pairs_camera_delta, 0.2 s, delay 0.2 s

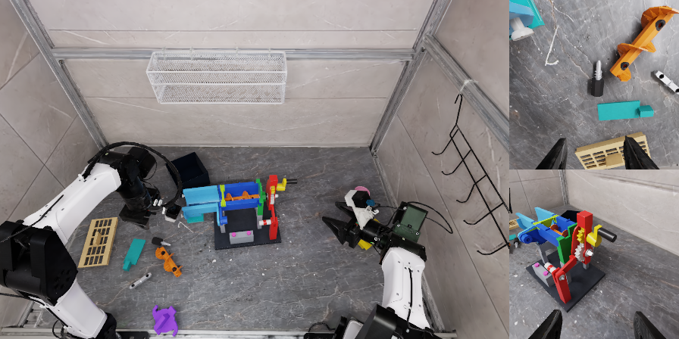R 214 118 759, -71 -34 61, 68 -56 48, 60. L -310 145 823, 3 66 76, -22 74 -64, 49. Camera 873, 0 -65 -76

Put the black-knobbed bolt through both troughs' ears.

R: position x=+0 y=+0 z=+0 rotation rx=+0.0 ry=-0.1 rz=+0.0 grip=+1 | L: position x=-13 y=+32 z=+37 rotation rx=+0.5 ry=+0.2 rz=+2.0 grip=-1
